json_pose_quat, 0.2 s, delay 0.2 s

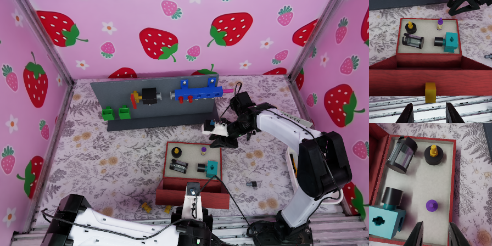R 317 -96 108, 1 64 -77, 100 -2 0, 32. L 57 8 205, 68 -8 -73, -11 -99 0, 35. Camera -90 42 874, 55 -4 -84, -5 -100 1
{"right": {"position": [0.317, -0.096, 0.108], "rotation": [0.238, -0.670, -0.660, -0.243], "gripper": 0.032}, "left": {"position": [0.057, 0.008, 0.205], "rotation": [0.023, 0.928, -0.051, 0.369], "gripper": 0.035}}

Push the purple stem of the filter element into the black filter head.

{"right": {"position": [0.312, -0.083, 0.090], "rotation": [0.235, -0.670, -0.660, -0.245]}, "left": {"rotation": [0.023, 0.927, -0.052, 0.370], "gripper": 0.036}}
